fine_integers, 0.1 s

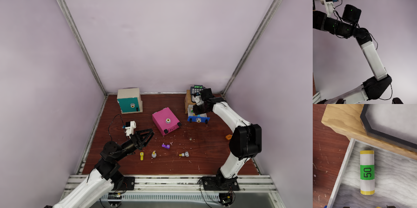R 434 -222 142, 45 11 -88, 23 -97 -1, 33. L 169 96 316, 50 -85 17, -18 9 98, 46. Camera -112 59 873, 64 1 -77, 0 -100 -2
43355,-22207,14172,-29729,-3400,-7367,3294,16898,9596,31602,13873,2951,5336,4623

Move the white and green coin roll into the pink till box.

43386,-22216,14176,-29704,-3388,-7436,3232,16897,9596,31598,13892,2939,5323,4666
